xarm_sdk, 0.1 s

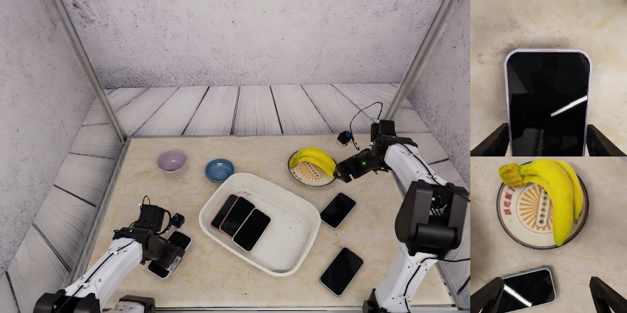R 456 -324 133, 42 26 -87, 52 -86 -1, 87. L 199 270 37, 26 -11 -96, -48 -88 -2, 75. Camera -146 37 885, 66 2 -75, 1 -100 -2
right.set_servo_cartesian([456.5, -323.8, 133.2, -179.5, -29.2, 30.9])
right.set_gripper_position(844)
left.set_servo_cartesian([199.3, 270.1, 36.7, -178.5, -16.3, -28.9])
left.set_gripper_position(730)

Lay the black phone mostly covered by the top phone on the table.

right.set_servo_cartesian([456.5, -323.5, 133.3, -179.5, -29.3, 30.9])
right.set_gripper_position(850)
left.set_servo_cartesian([213.9, 261.5, 35.7, -179.5, -19.8, -29.8])
left.set_gripper_position(586)
